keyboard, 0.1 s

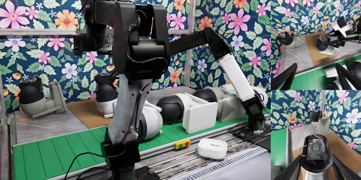R -106 212 1002, -90 42 -8, -8 2 100, 73. L -146 96 817, -18 58 80, 98 0 21, 96. Camera 411, 0 27 96, 100 -1 0

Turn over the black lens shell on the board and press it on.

R> x6
